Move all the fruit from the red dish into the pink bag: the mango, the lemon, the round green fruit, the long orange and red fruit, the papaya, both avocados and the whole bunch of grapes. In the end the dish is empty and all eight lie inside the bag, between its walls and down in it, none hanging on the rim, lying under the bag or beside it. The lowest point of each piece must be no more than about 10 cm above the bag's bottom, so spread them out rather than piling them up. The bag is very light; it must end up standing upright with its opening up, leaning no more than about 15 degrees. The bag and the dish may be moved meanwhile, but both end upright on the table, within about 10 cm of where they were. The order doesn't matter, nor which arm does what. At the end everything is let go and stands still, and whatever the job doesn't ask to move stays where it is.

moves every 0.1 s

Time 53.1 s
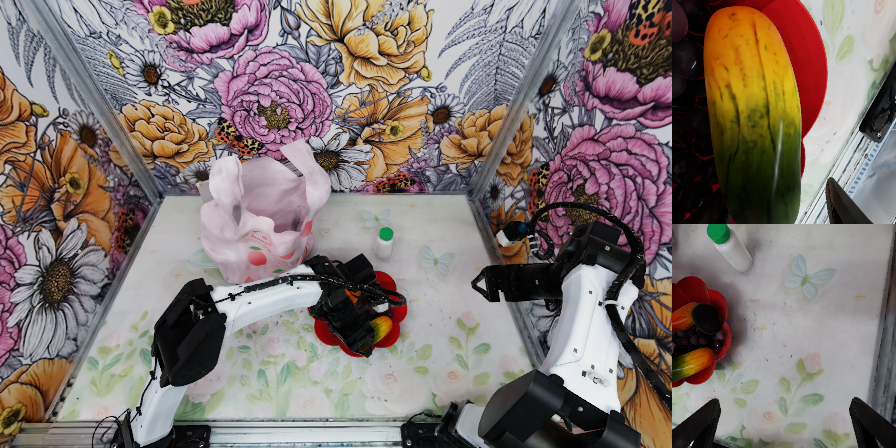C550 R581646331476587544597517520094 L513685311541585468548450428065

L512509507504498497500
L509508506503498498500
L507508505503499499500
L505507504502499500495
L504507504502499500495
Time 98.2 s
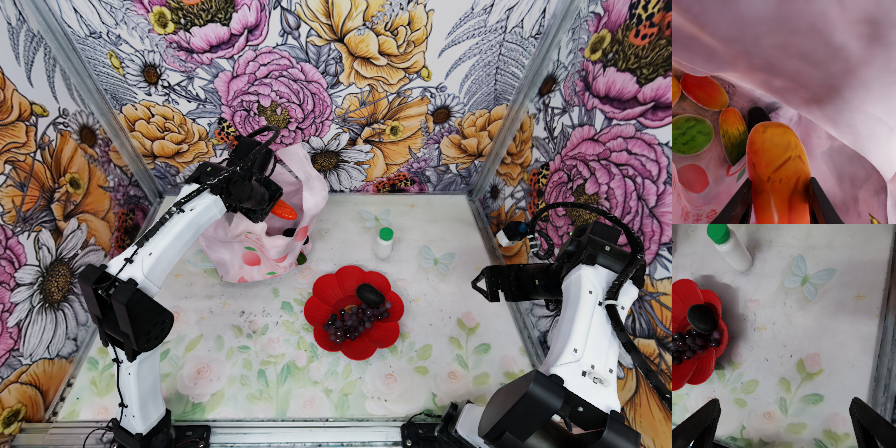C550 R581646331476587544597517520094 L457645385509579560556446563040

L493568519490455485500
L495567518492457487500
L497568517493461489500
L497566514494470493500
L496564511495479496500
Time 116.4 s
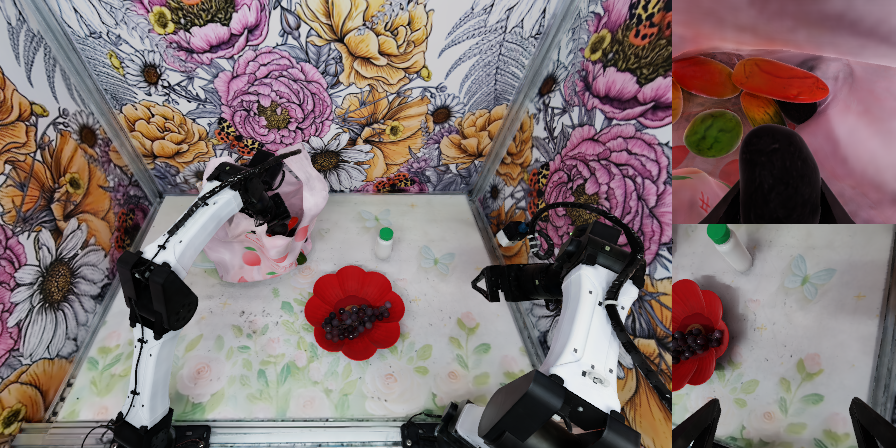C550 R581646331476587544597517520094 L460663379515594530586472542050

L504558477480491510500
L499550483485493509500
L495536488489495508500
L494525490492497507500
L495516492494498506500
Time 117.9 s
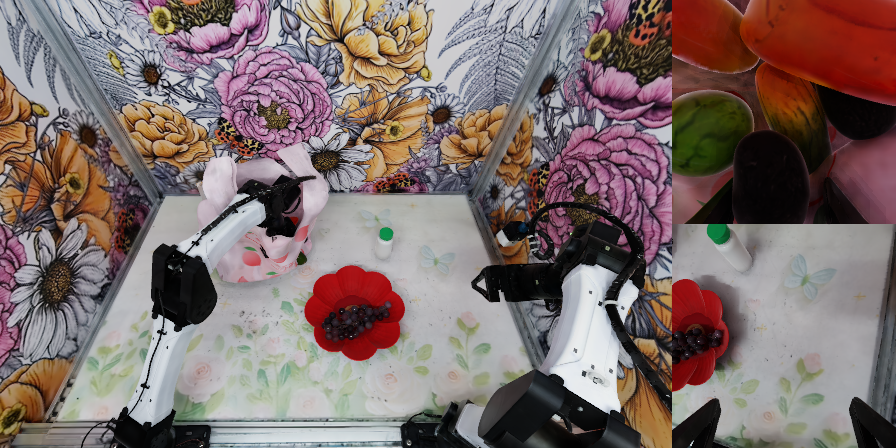C550 R581646331476587544597517520094 L461681374505599514585489552062

L499502498
hold
L501497502
L501496503
L501497502
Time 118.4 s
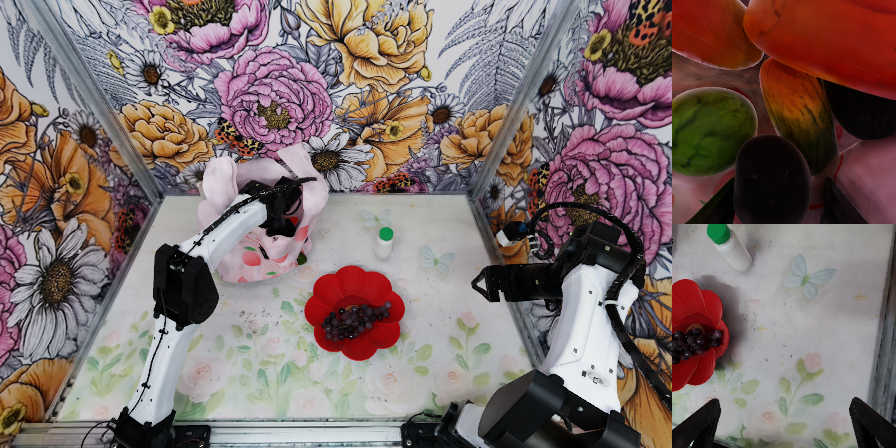C550 R581646331476587544597517520094 L461682374504599512585490552062

L500498501
hold
L499483500504500498500
L498466500506500497500
L496439502512502493500
L494412505518505490500
L496392509525512487500
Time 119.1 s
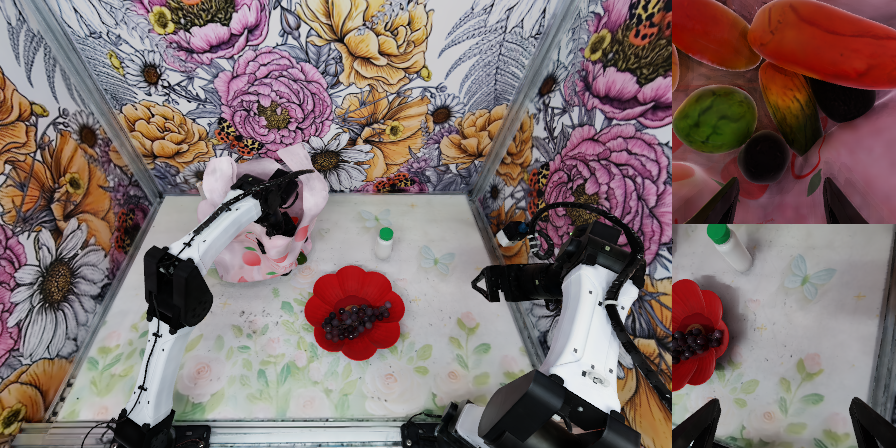C550 R581646331476587544597517520094 L461674374506598517585486550062

L496386513529518485500
L501392506530523487500
L508401500531527489500
L523414482527532492533
L534421467525536494533
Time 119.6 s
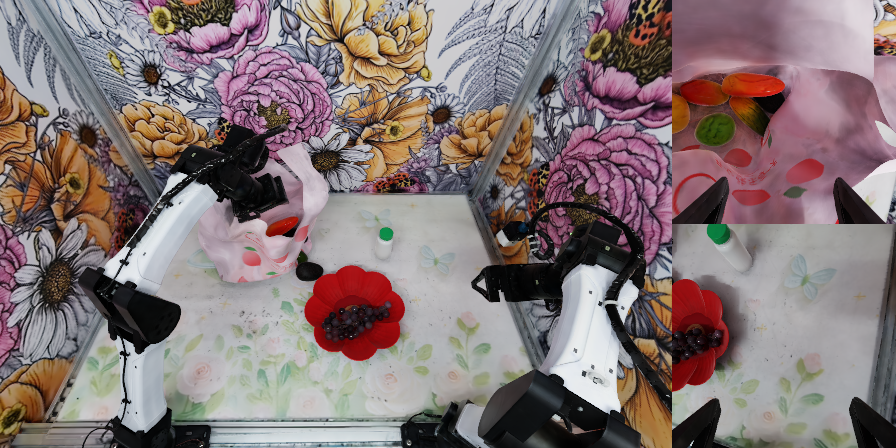C550 R581646331476587544597517520094 L460635375529584546590460517085

L542442447517539498518
L549460431510542501500
L544483423501543505500
L535501421495543509500
L525523427495543510500
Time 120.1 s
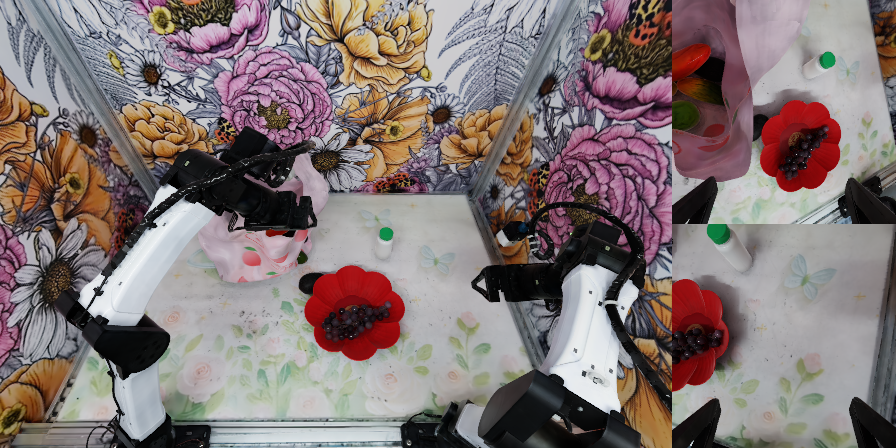C550 R581646331476587544597517520094 L476625353544583535589463473094

L521536432497544508500
L519552443503543503500
L524554459510542495500
L530555474517540488500
L537553485521539483500
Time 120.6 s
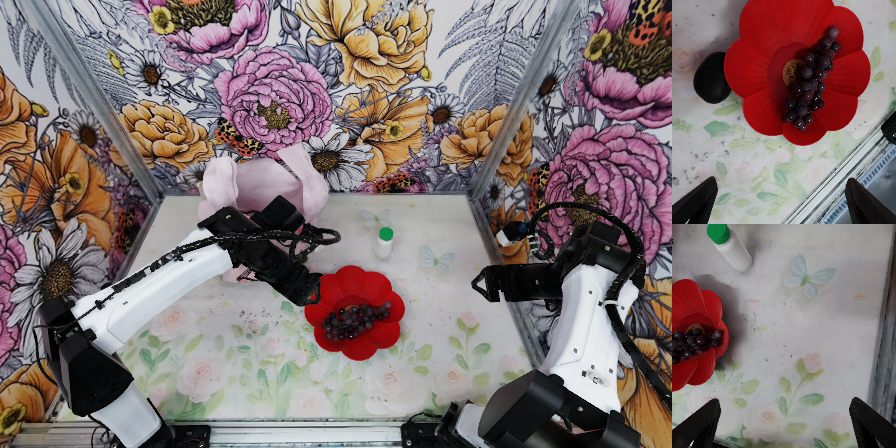C550 R581646331476587544597517520094 L480656328541591503568471433094

L542546493522536480500
L545538497522534478500
L546524502521529478500
L545517504518525480500
L535506505513518484500
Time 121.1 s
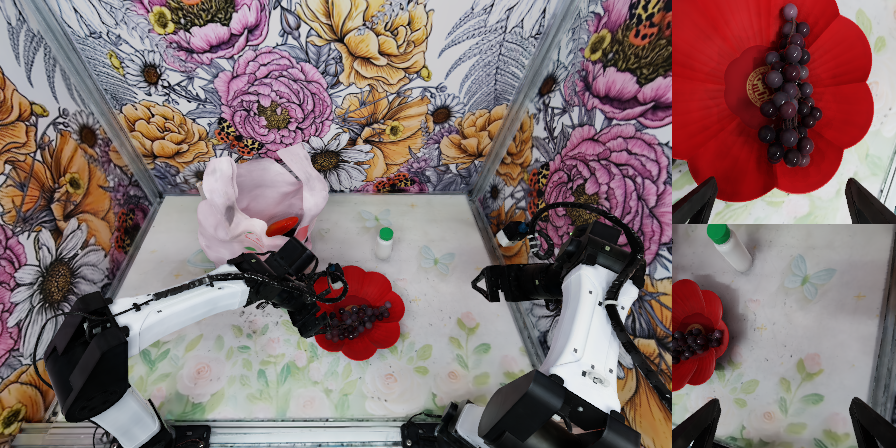C550 R581646331476587544597517520094 L491675325554584502538477410094

L524500503508512488500
L514495500505508491500
L510494498503506492500
L508496496502505494500
L506497496501505495500
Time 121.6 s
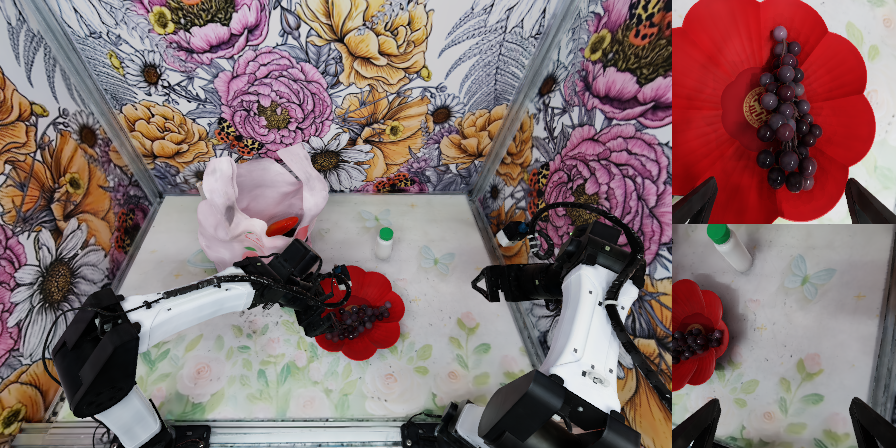C550 R581646331476587544597517520094 L494676327559581502531480407094

L505496496501504496500
L504495497501503496500
L502497498
L501497499
L500495500
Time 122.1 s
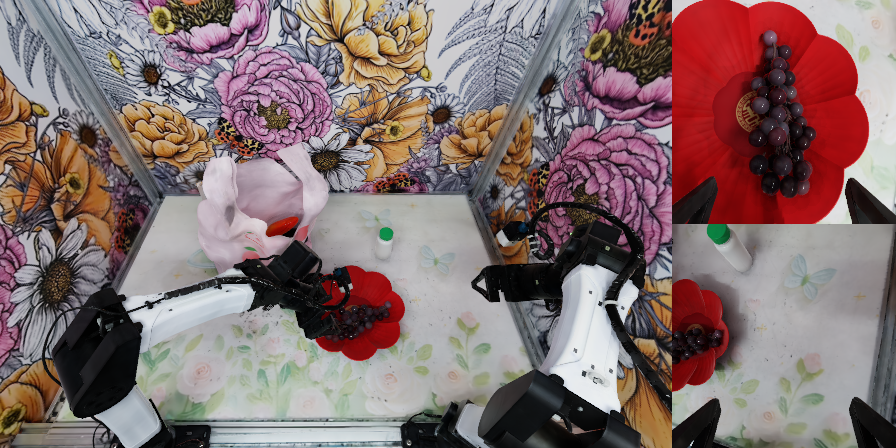C550 R581646331476587544597517520094 L495676326561579500527479406094

L500495500
L500496500
L500496500
L500497500
hold
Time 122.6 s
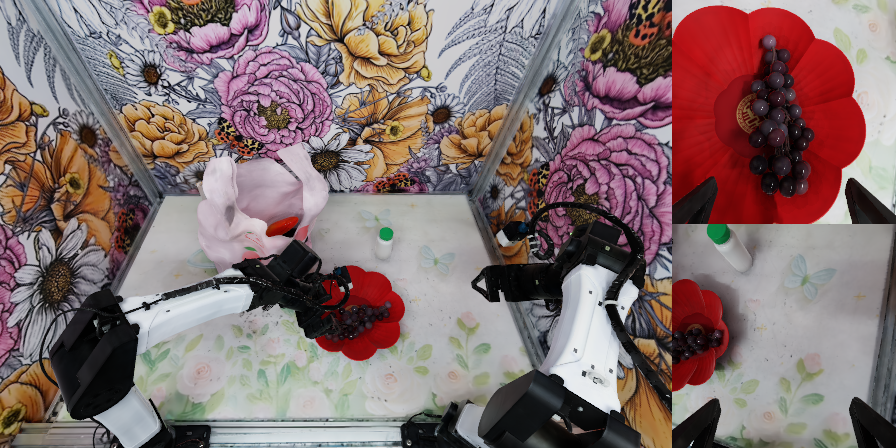C550 R581646331476587544597517520094 L495675326562578501527480406094

hold
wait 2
L498498504505502506500
L497495508511504510500
L495493515519509518500
L492493521524513524500
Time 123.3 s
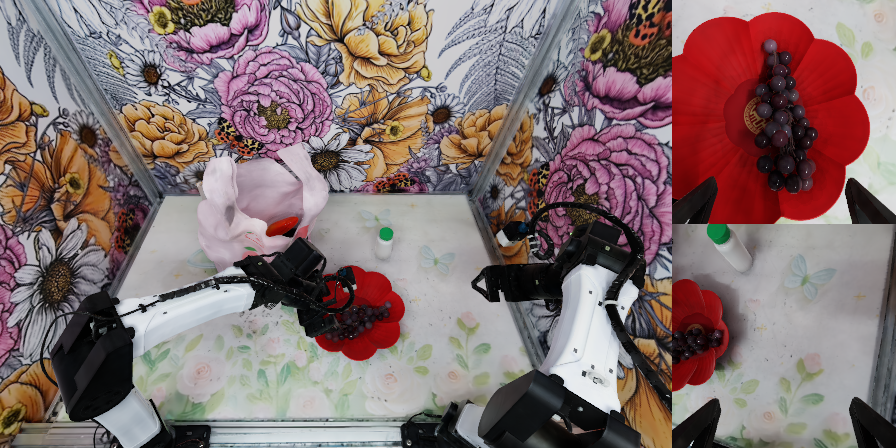C550 R581646331476587544597517520094 L496671327557582507522493403094

L487499526525516531500
L481510527523518537500
L475518528519520542500
L471519528516522545500
L469518529512524545500
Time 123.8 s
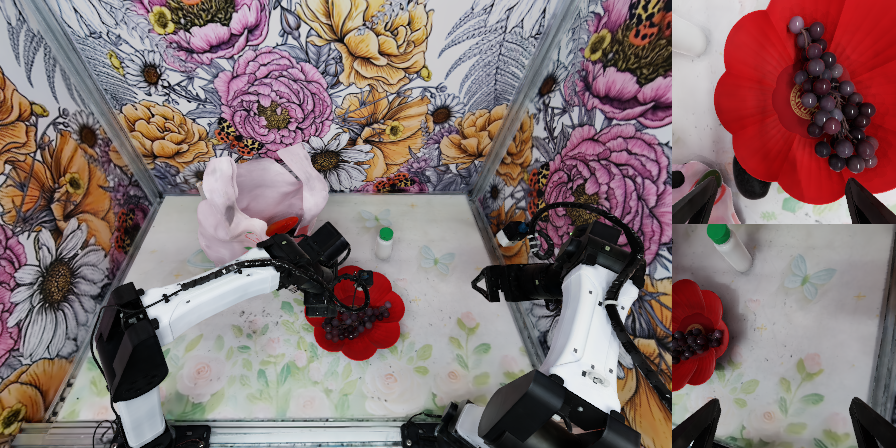C550 R581646331476587544597517520094 L496667337532592522499523403094

L468516529508525546500
L467517526503524544500
L466518524499523542500
L465518518496519537500
L465518515494516533500
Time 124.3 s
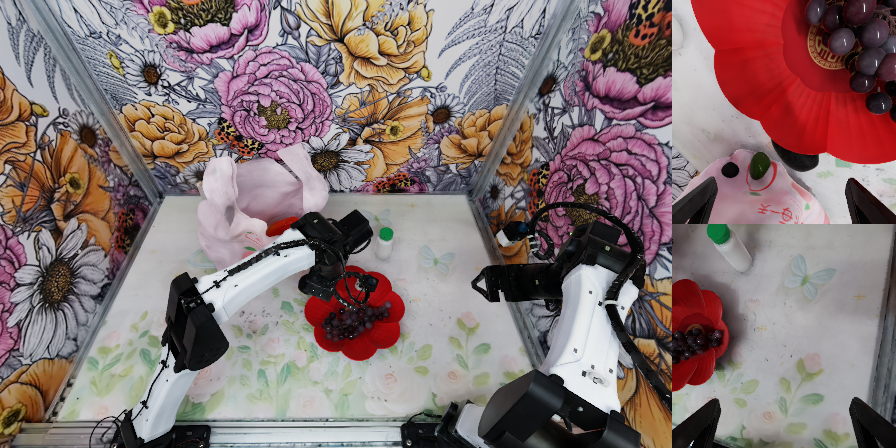C550 R581646331476587544597517520094 L494668349498596527459524412094

L468516508494510525500
L472514503494506518500
L477513499495503513500
L483512500496501510500
L486512501497500508500
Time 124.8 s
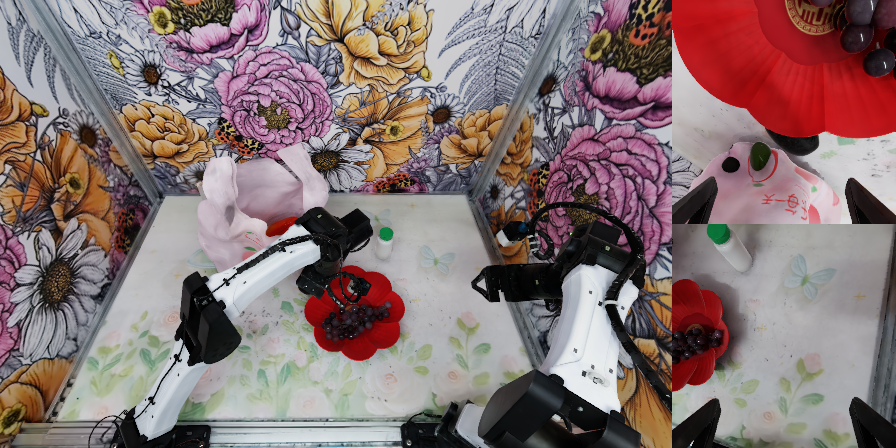C550 R581646331476587544597517520094 L490669350489596525450516415094

L487512502497499508500
L489511502498499507500
L493510502498499505500
L496505500
hold
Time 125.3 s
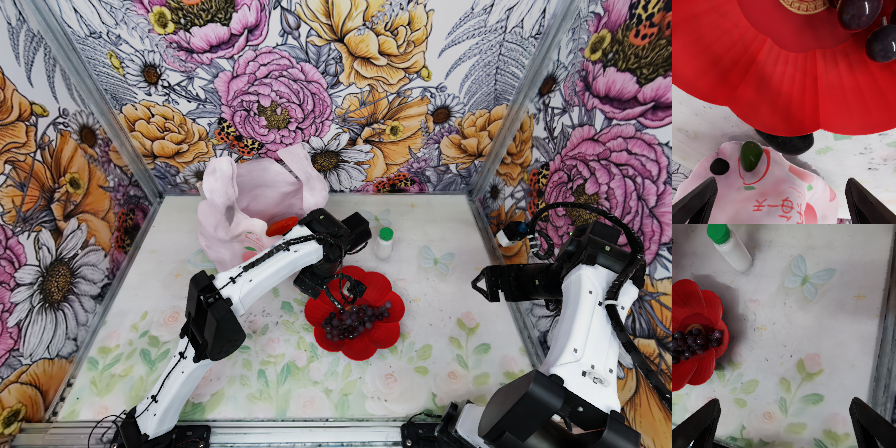C550 R581646331476587544597517520094 L486672351482596523450511414094

L501498500
L502498501
L502498501
hold
hold
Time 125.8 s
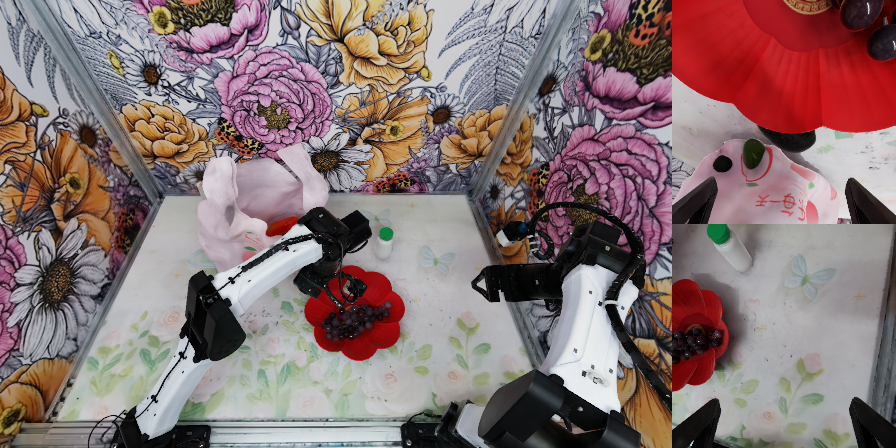C550 R581646331476587544597517520094 L487671351483596523450512414094

L500502499
L500502499
hold
hold
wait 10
L496517505500494502500
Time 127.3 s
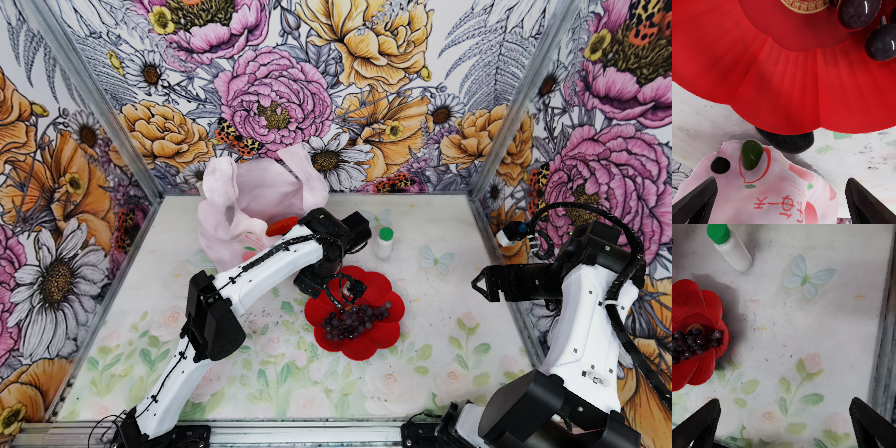C550 R581646331476587544597517520094 L486672351482596523450511414094

L492534510499488505500
L488550514499486506500
L485557517500486506500
L487542515502490503500
L493525514504493500500
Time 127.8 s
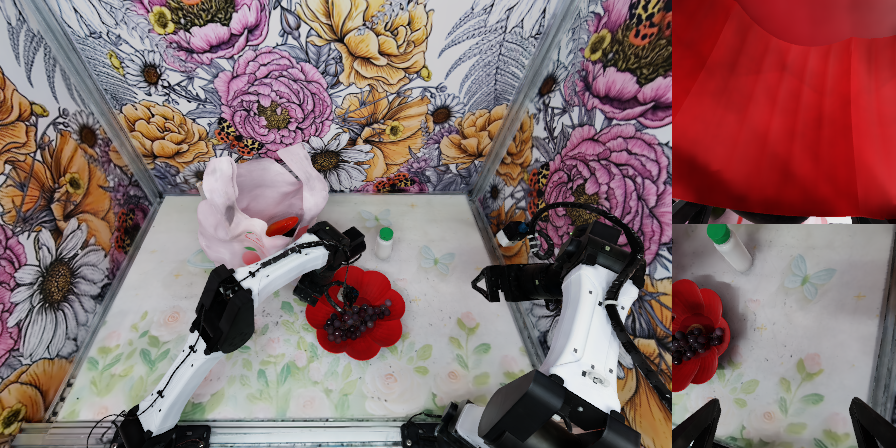C550 R581646331476587544597517520094 L481690354471594516460503408094

L501512512505496497500
L504508509504497497500
L504505506503498498500
L503503505503498498500
L502503504502498498495
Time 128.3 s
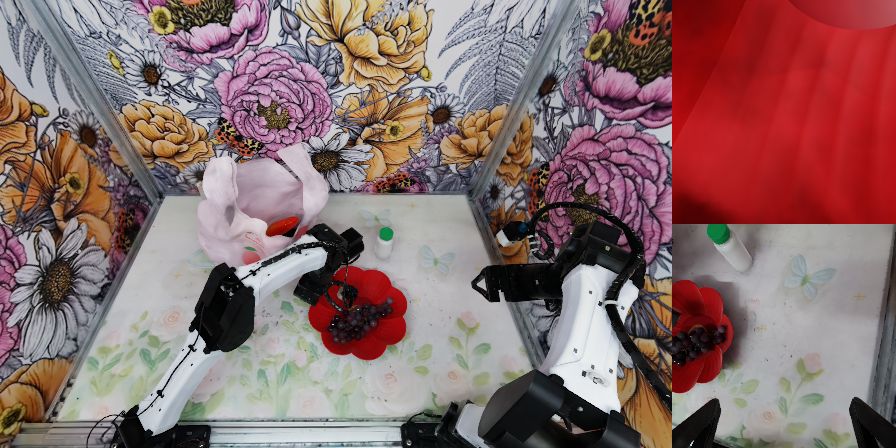C550 R581646331476587544597517520094 L481693356472594518461506408093

L501502503502498499495
L502500503502498498492
L501499502501498499492
L501499502501498499492
L500499501501499499492
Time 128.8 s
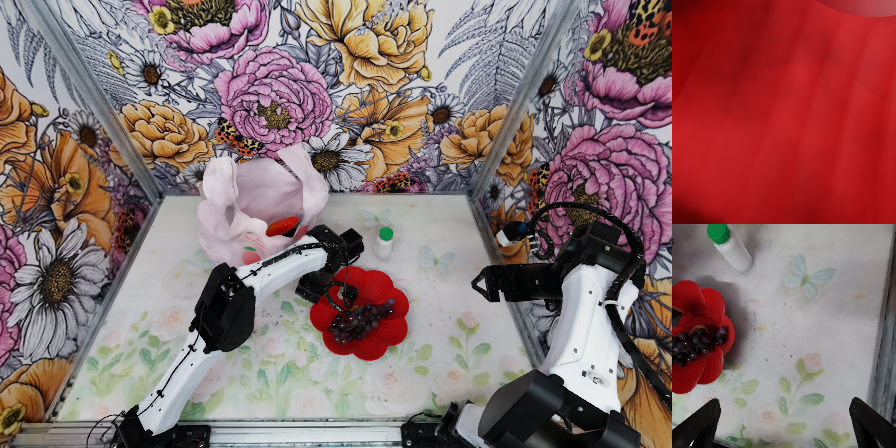C550 R581646331476587544597517520094 L481694356473594518462507408080

L500499501501499499492
L500499501500500500492
L500498501500500500492
L500497500500500500492
L500497500500500500492
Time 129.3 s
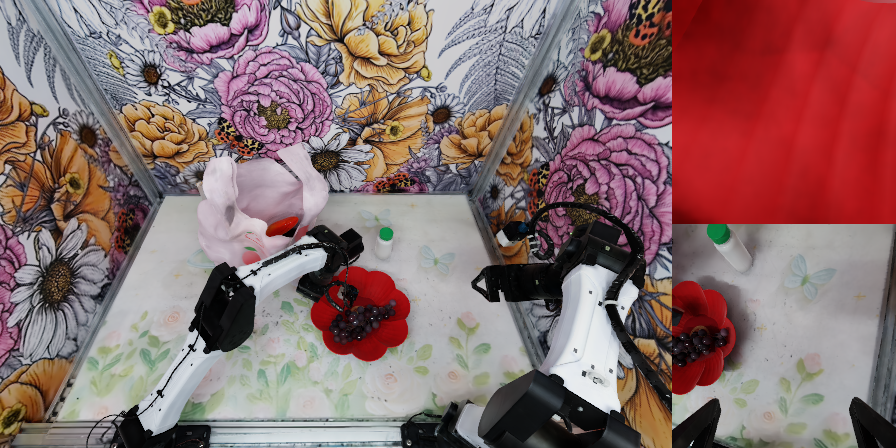C550 R581646331476587544597517520094 L481694356473594518463507407070

L500497500500500500492
L500497500500500500495
L500498500500500500506
hold
hold
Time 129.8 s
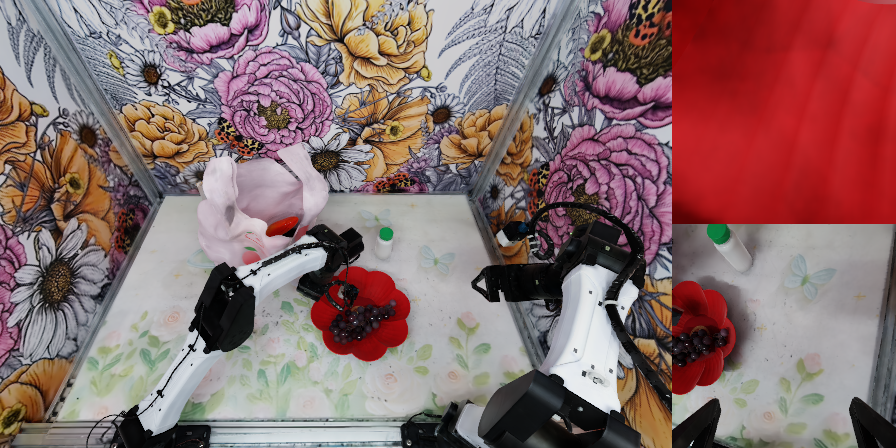C550 R581646331476587544597517520094 L481694357473594519463508407070

hold
hold
hold
L508497505502500498500
L515494510505500496500
L524487518510500491500
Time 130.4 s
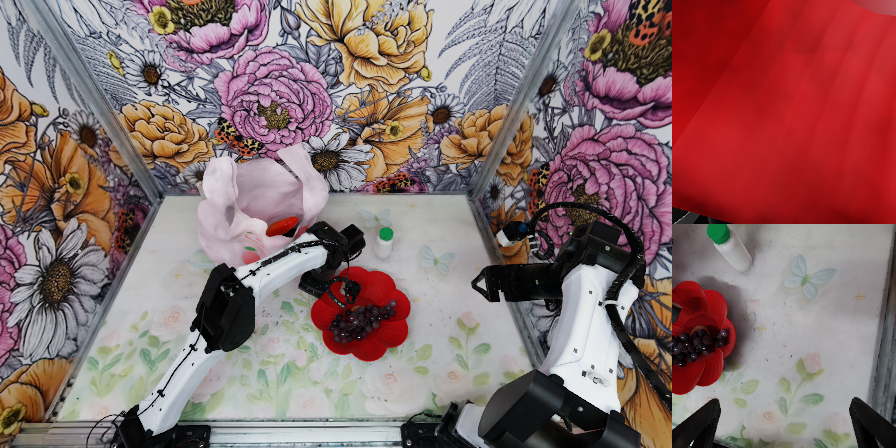C550 R581646331476587544597517520094 L483691359476595521464512408070

L529484522513500489500
L534465515514499484500
L538444510515497478500
L537430501514490472500
L536415496514483466500
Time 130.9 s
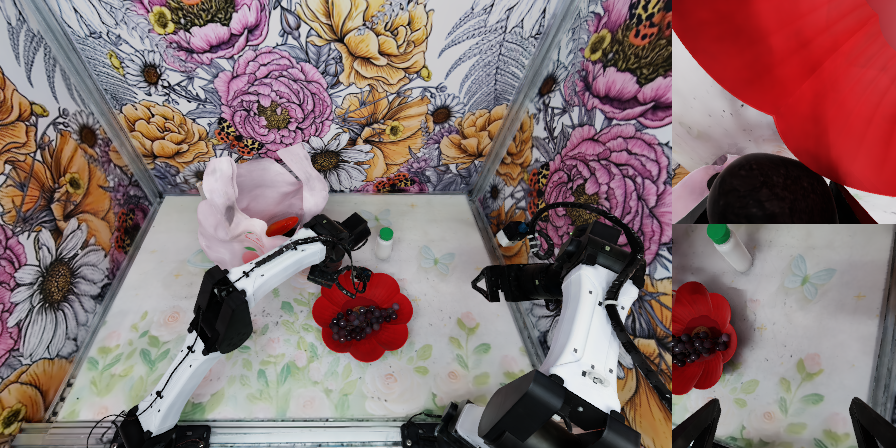C550 R581646331476587544597517520094 L491680362490594532474528408070

L533410497513475460500
L528415500511470458500
L523427503507467458500
L521437504504466458500
L519441505501466457500
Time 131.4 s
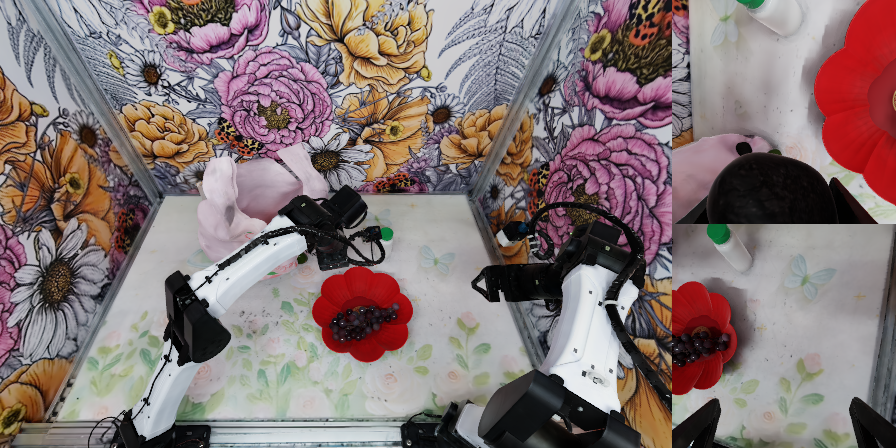C550 R581646331476587544597517520094 L498656361516589542523538410070

L516439506500466456500
L511435507499466455500
L506435508497466455500
L497437507494465456500
L491439505491466457500
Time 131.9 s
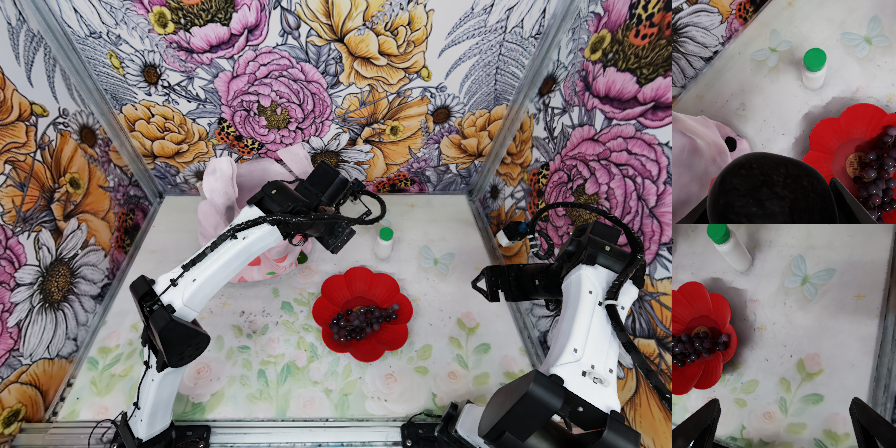C550 R581646331476587544597517520094 L498639362535580549572511431070

L473445502489466462500
L458448500486466467500
L448456504487467472500
L444463509488469476500
L450472514492473480500
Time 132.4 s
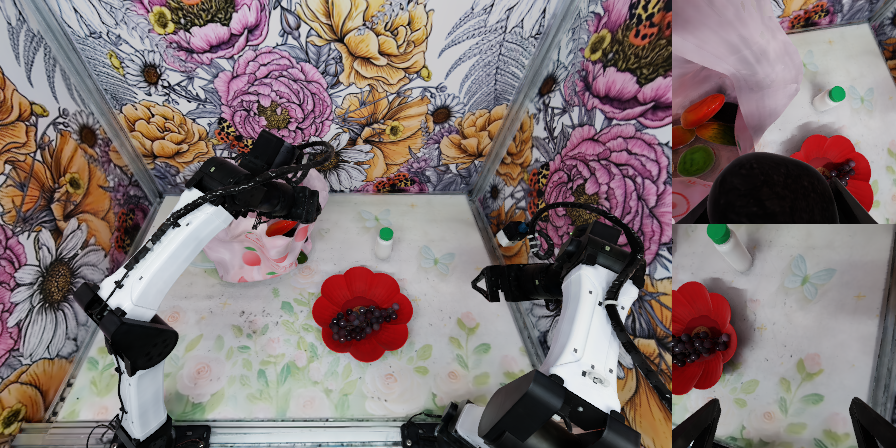C550 R581646331476587544597517520094 L480627365538576552591477467070

L456478518495476483500
L467481519498481485500
L473481520501485487500
L486480513504491490500
L497481507505496493500
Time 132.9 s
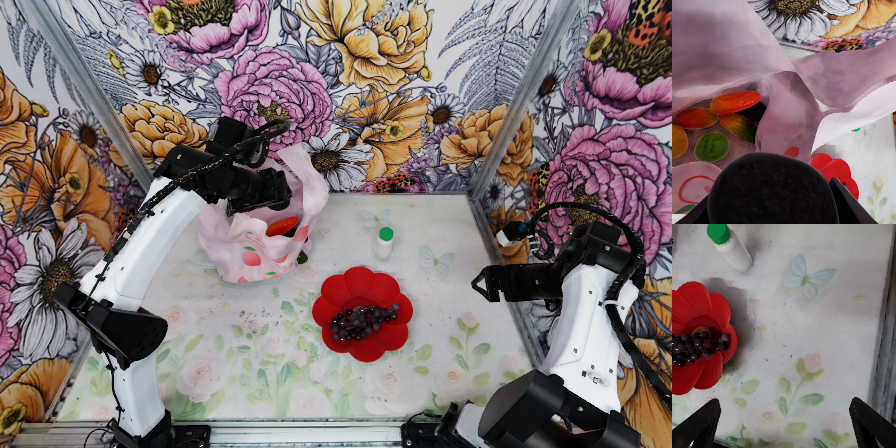C550 R581646331476587544597517520094 L463625373533577555593462497070

L505481503506499495500
L506481503506501495500
L505483502506501496500
L505486502506501497500
L505487502505501497500
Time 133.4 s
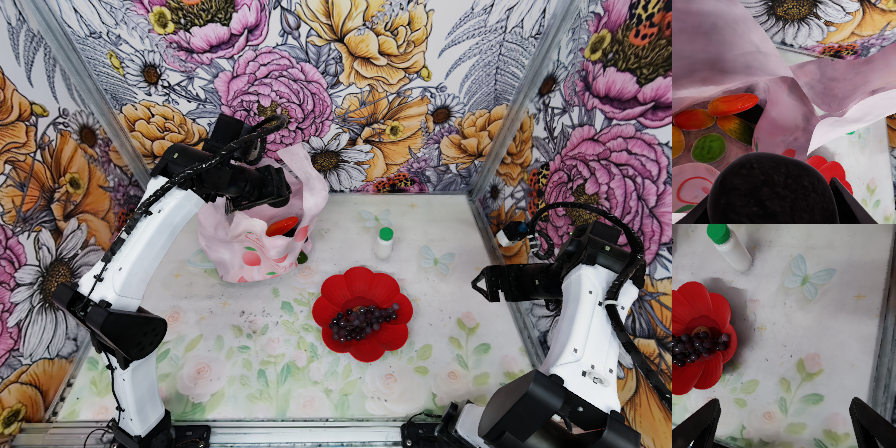C550 R581646331476587544597517520094 L464624373534575556592460497070

L503489502505501498500
L502491500504501498500
L501493499
L501496499
hold
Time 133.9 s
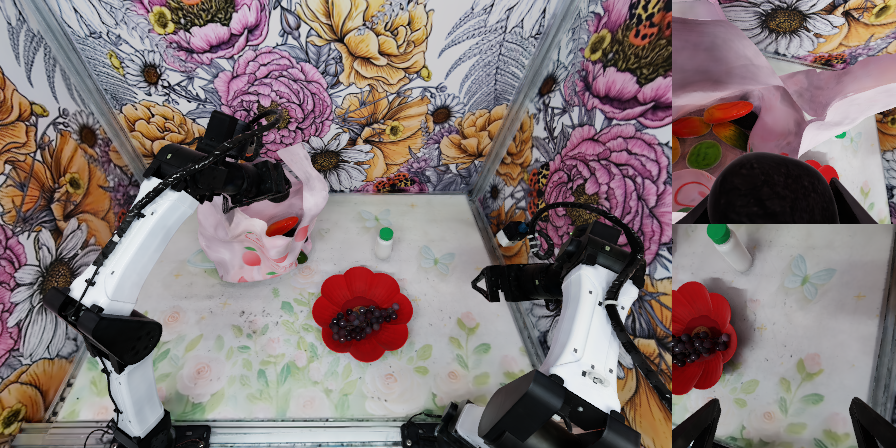C550 R581646331476587544597517520094 L464620374537571560590458495070

L502504501
L501505500
L501505501
L500505501
L500504501
L500504501
L500503501
L500503501
L500503501
L500503501
L500503501
L500503501
L500503501
L491513510498493501500
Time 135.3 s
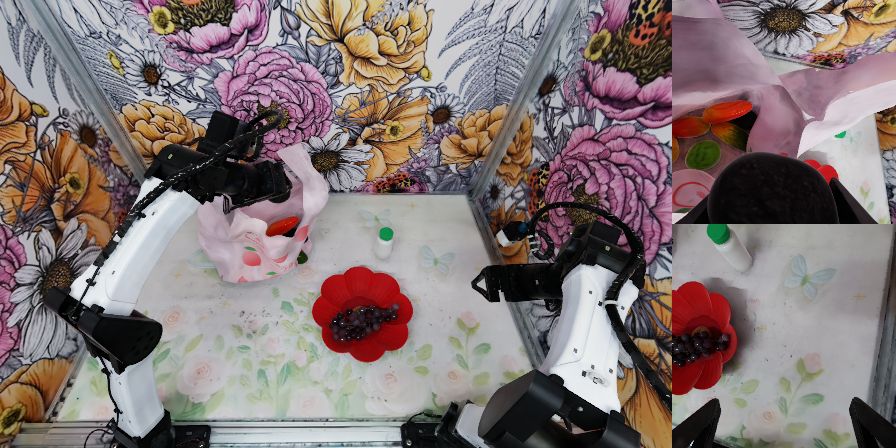C550 R581646331476587544597517520094 L464620374537571560590458495070

L483523519498486501500
L472542527498476500500
L462553533500468499500
L456555529505463498500
L456542525512461496500
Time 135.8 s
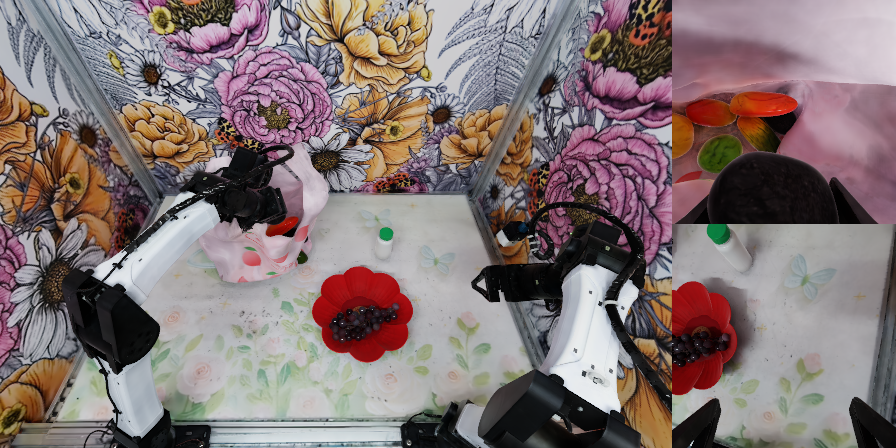C550 R581646331476587544597517520094 L457646379519580556591464520070

L461530519517459495500
L464525519520458494500
L471526519518459496500
L476530516515462498500
L484529518513471498500
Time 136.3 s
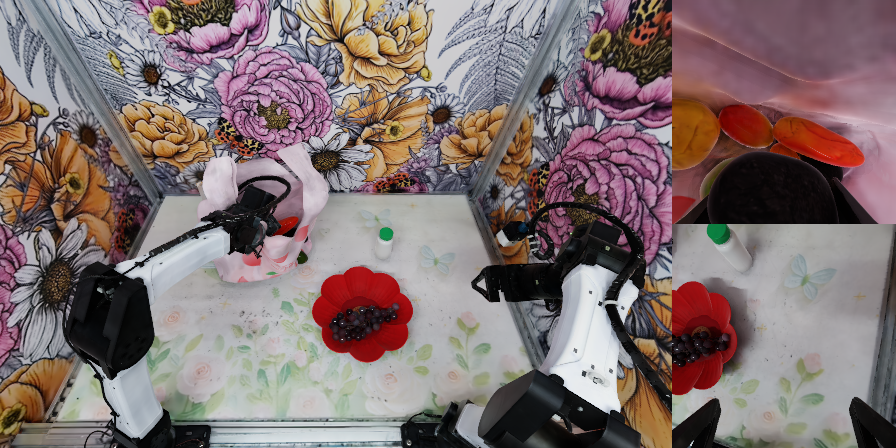C550 R581646331476587544597517520094 L446669382490574566573460555070

L487538516509479499500
L487532512506486500500
L489520510505490501500
L491506508505493500500
L493503506504495500500
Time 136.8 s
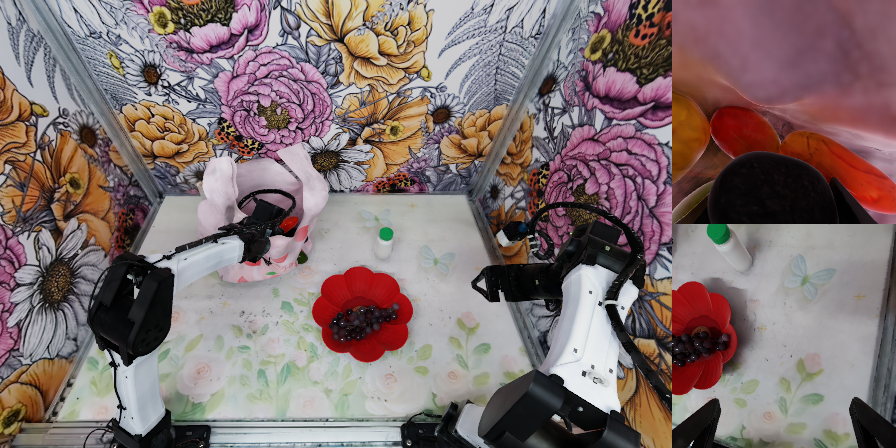C550 R581646331476587544597517520094 L445680385483572568566457561070

L492505503503495501500
L491507501501495502500
L490506500500495502514
L490504500500496502511
L490504499500496502506
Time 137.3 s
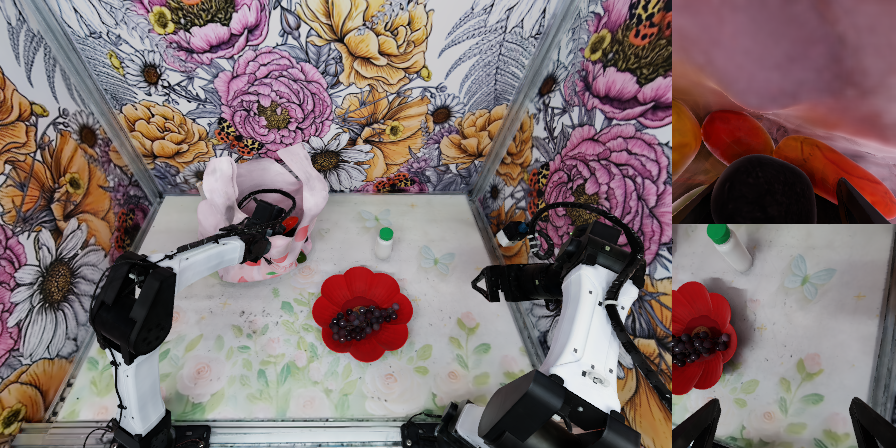C550 R581646331476587544597517520094 L446680387483569570565454561081

L491506497499496502500
L491506497499497502500
L492506497498497502500
L494506497
L497506497
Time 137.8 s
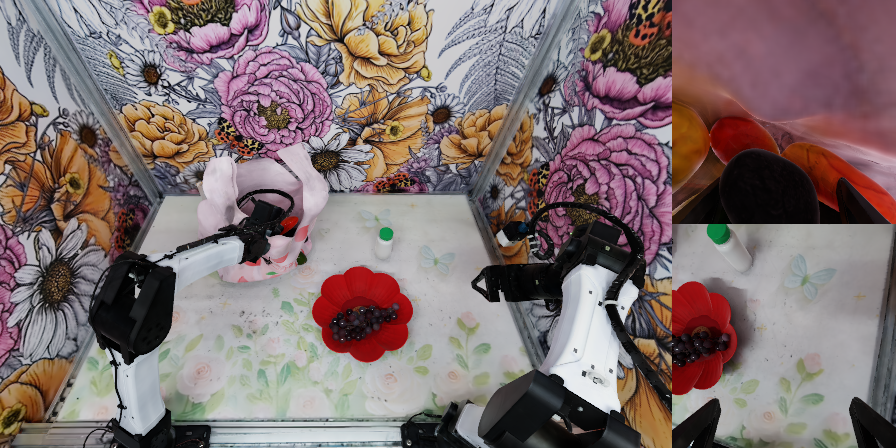C550 R581646331476587544597517520094 L444680387480569570564455562081

L499505497
L500505497
L501505497
L501504498
L501504498
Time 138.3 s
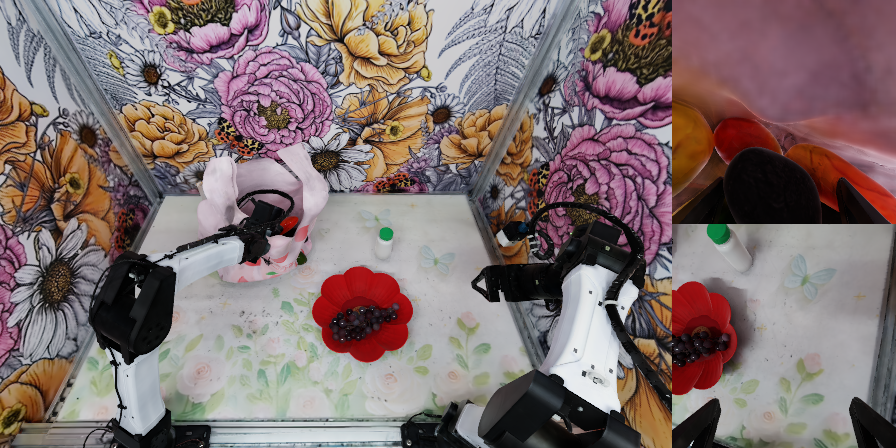C550 R581646331476587544597517520094 L443680387479569569564456563081

L501504498
L502504499
L502503499
L501503499
L501489492499502500500
L500474486
L506449480498508501500
L512424477498512501500
L528400486501522501500
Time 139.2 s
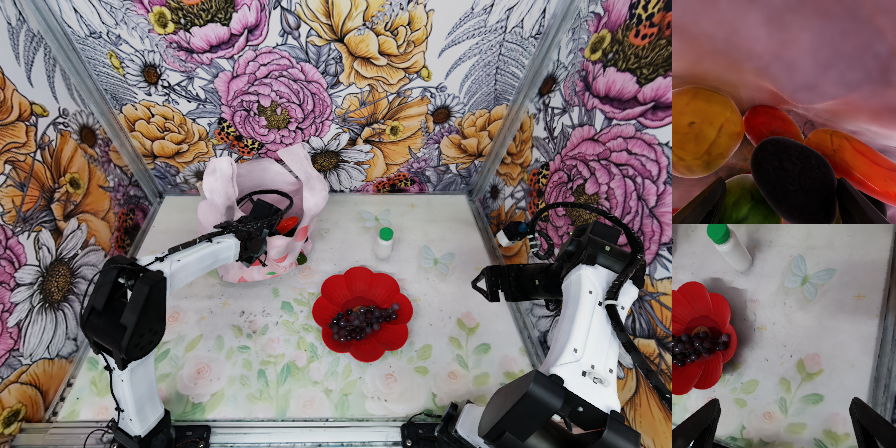C550 R581646331476587544597517520094 L443676380480576562568465564081

L542383497503530500500
L545383496504535501500
L541392488502537503500
L538409473500539506514
L539420464499541508514
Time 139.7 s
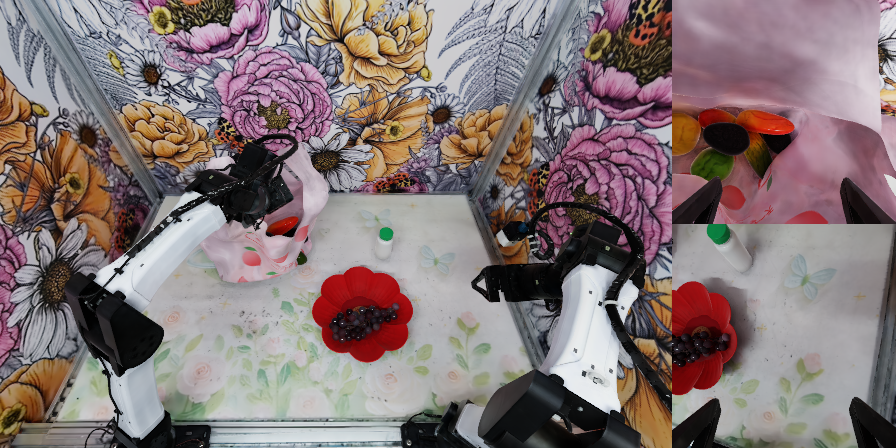C550 R581646331476587544597517520094 L458636380506574567587463532090

L544445449497544509508
L547462438496545509500
L545480427496546509500
L542480424498546507500
L535479423502546503500
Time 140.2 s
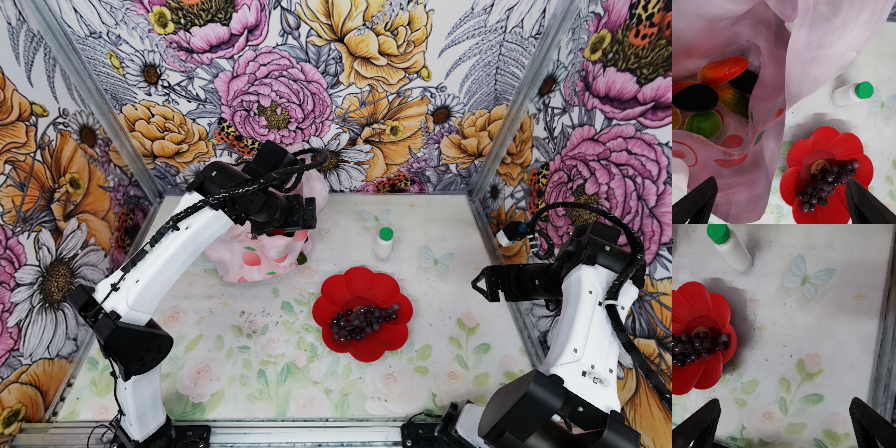C550 R581646331476587544597517520094 L475632360526584548596475491094

L529475423506547499500
L526490433508547496500
L529504446511547493500
L533524465513544490500
L538535479514542488500
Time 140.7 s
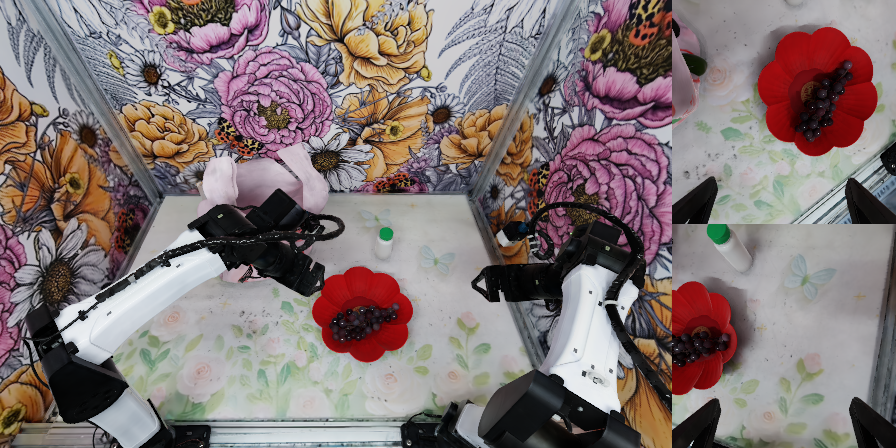C550 R581646331476587544597517520094 L481645332539590521580478445094

L543537490516540484500
L547532496518540481500
L551524498518538479500
L554520500518536479500
L553513500516531481500
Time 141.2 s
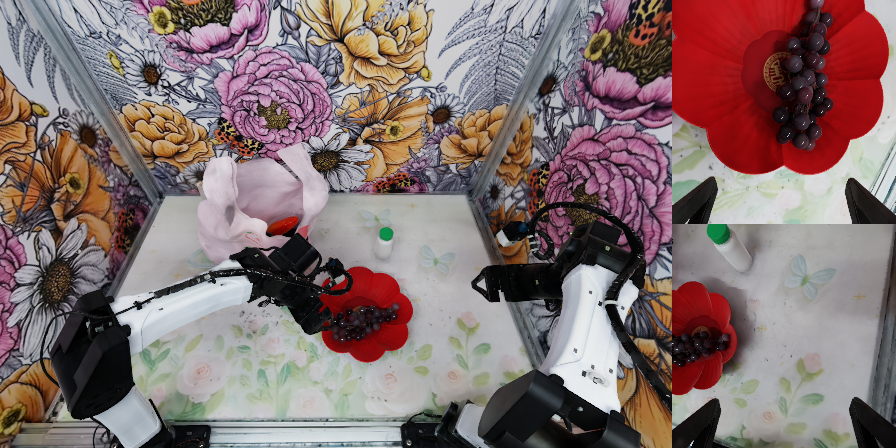C550 R581646331476587544597517520094 L489673326549587502549474417094

L549506499515527482500
L539489502513519484500
L530478505512513485500
L522473507511508487500
L519474507509506488500
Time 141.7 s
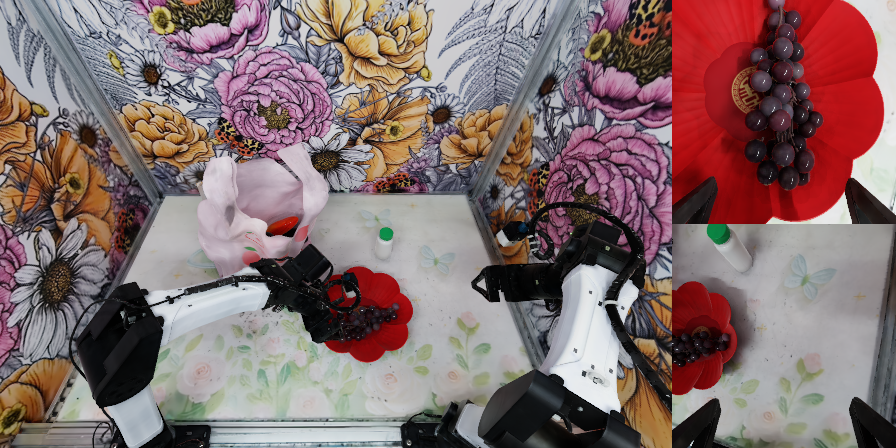C550 R581646331476587544597517520094 L497681324554584496531476408094

L517475506508505489500
L516475505508505490500
L514477505507504491500
L511479504506503493500
L507481504505501494500
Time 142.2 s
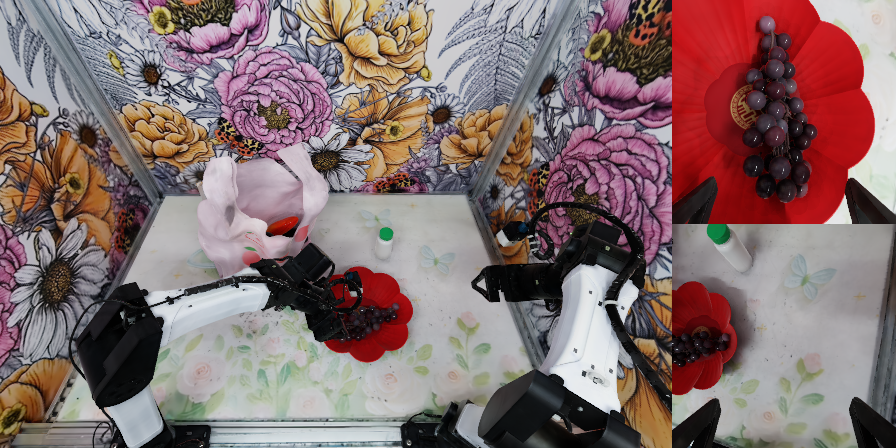C550 R581646331476587544597517520094 L500679325559581497525478406094

L505484503504500496500
L503488502502500497500
L501494501
hold
L498503500
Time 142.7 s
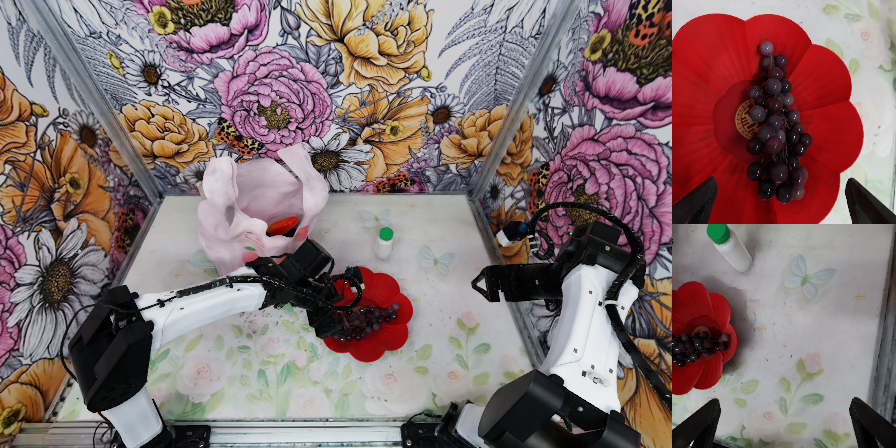C550 R581646331476587544597517520094 L502675325562578499524480405094

L498503500
L498503500
L498503500
L498503500
L498503500
L499503499
L499503499
L499502499
L499502500
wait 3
L513516502
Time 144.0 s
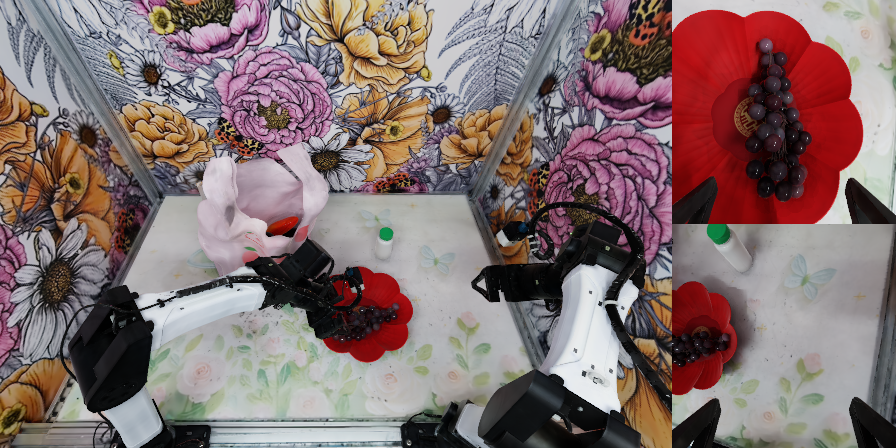C550 R581646331476587544597517520094 L502675325562578499524479405094

L525530504500499501500
L535543506
L539549506
L530537508502497499500
L523523511504496498500
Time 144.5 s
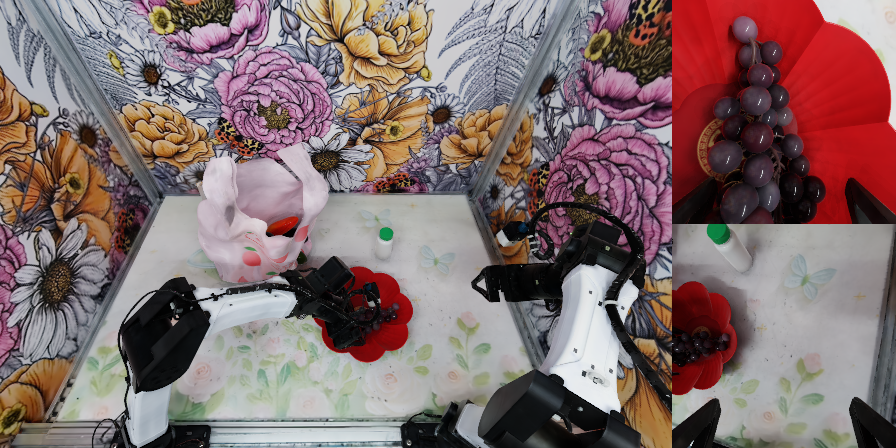C550 R581646331476587544597517520094 L512691324560580495522477405094

L516509512504496497500
L513505511504496498500
L510505508503497499500
L506508506502497500500
L504509504502497501460
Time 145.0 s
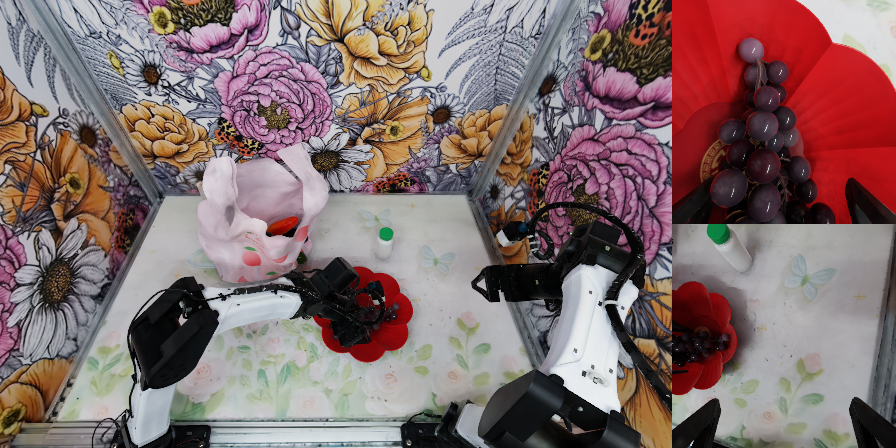C550 R581646331476587544597517520094 L515691326562578497523478405084

L503508504502497501460
L502508504501498501460
L502508503501498501460
L500510501500498502460
L499510501500498502462
